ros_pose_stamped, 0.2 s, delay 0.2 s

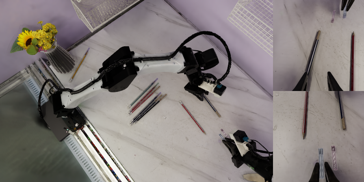R 433 -229 32, 6 70 -71, 100 -9 0, 10. L 494 -32 49, 6 -69 -72, -99 -11 2, 30. Camera 139 -3 779, 19 23 -96, 77 -64 0
right_pose: {position: {x: 0.4331, y: -0.2294, z: 0.0320}, orientation: {x: -0.683, y: -0.624, z: -0.279, w: 0.257}}
right_gripper: {position: 0.0097}
left_pose: {position: {x: 0.4935, y: -0.0321, z: 0.0492}, orientation: {x: 0.692, y: -0.616, z: 0.274, w: 0.257}}
left_gripper: {position: 0.0299}

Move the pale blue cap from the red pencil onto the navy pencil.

right_pose: {position: {x: 0.4336, y: -0.2243, z: 0.0331}, orientation: {x: -0.685, y: -0.620, z: -0.278, w: 0.263}}
right_gripper: {position: 0.0000}
left_pose: {position: {x: 0.5073, y: -0.0282, z: 0.0430}, orientation: {x: 0.705, y: -0.603, z: 0.276, w: 0.252}}
left_gripper: {position: 0.0304}
